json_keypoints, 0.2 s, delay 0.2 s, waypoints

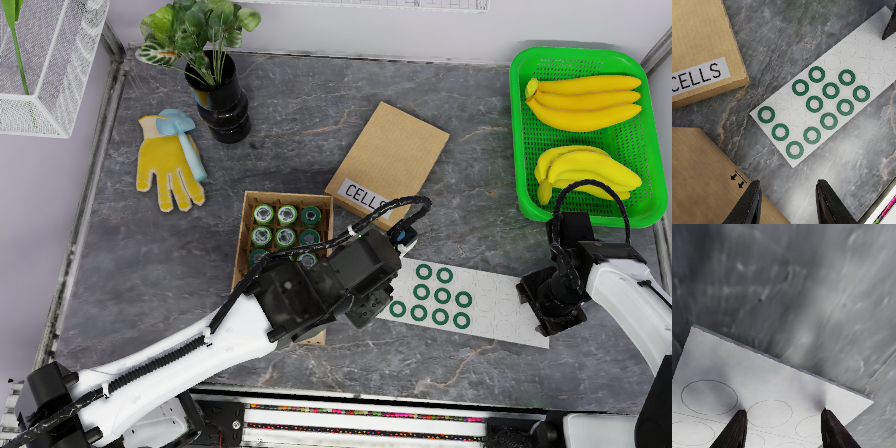R 213 -296 19, -11 1 -99, -91 -41 10, 50. L 221 6 176, 36 -39 -85, -73 -68 1, 37. Camera 43 53 901, 34 2 -94, 6 -100 0
{"right": {"points": [226.1, -297.2, 137.8, 244.6, -281.4, 15.3, 181.4, -310.2, 21.9]}, "left": {"points": [178.7, 53.0, 278.0, 200.5, -13.8, 176.6, 242.4, 25.1, 176.0]}}

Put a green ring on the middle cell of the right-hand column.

{"right": {"points": [226.2, -297.4, 135.8, 244.7, -282.6, 13.1, 181.3, -310.8, 20.0]}, "left": {"points": [159.6, 2.9, 187.8, 192.7, -73.4, 96.5, 233.0, -31.5, 94.7]}}
